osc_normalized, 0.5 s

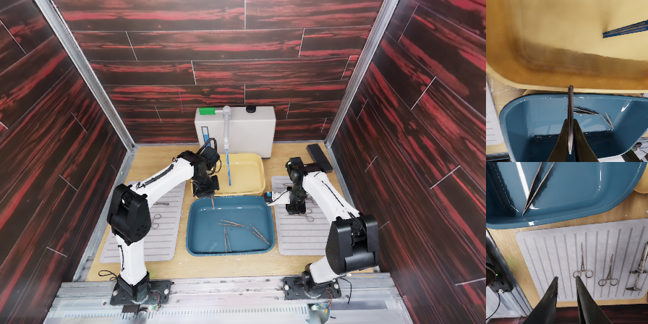R 249 -254 129, -2 6 -100, 99 -15 -3, 24. L 333 66 118, 3 -16 -99, 17 -97 16, 7. Camera -125 -57 894, 63 -1 -77, -3 -100 0

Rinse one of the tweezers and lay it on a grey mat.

[0.003, 0.001, 0.001, 0.005, 0.002, 0.013, 0.50, 0.405, -0.031, 0.003, -0.175, 0.003, 0.505, 1.00]
